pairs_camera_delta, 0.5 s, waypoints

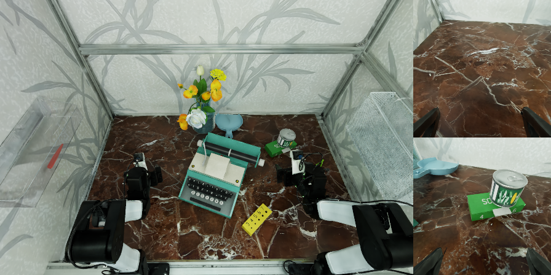R 341 116 908, -10 -45 88, 99 -17 3, 97. L -261 132 920, -17 -41 89, 98 -14 13, 97. Camera 873, 0 -61 -79

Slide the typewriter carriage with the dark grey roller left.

R: position x=-16 y=+6 z=-18 rotation rx=-10.3 ry=+4.6 rz=+8.6 grip=-79
